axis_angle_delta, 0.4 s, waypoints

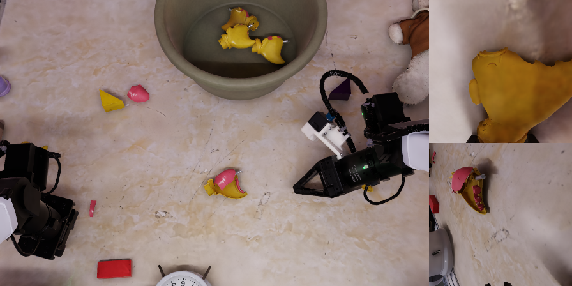R 244 -123 48, -13 80 -58, 33 -52 -79, 11. L 159 314 14, -1 -1 -100, 97 -24 -1, 35. Camera -7 -1 850, 39 4 -92, 2 -100 -4

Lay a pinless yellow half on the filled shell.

right position: 0.0 0.0 0.0; rotation: 0.96 -0.27 0.01 0.1; gripper: 1.0
left position: 0.0 0.0 0.0; rotation: 0.00 -0.27 -0.96 0.1; gripper: 2.9
